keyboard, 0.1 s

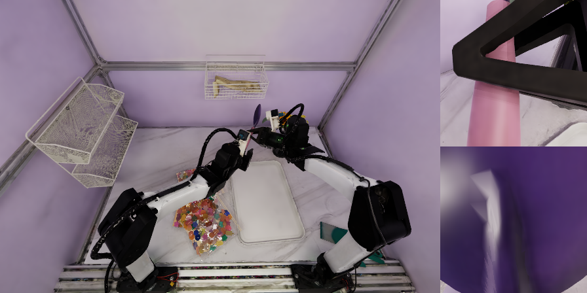R 122 539 511, -82 22 53, 47 79 39, 21. L 101 566 456, 51 31 81, 85 1 -53, 50. Camera 795, 0 77 64, 100 -1 0

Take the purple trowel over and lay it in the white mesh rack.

R> x21
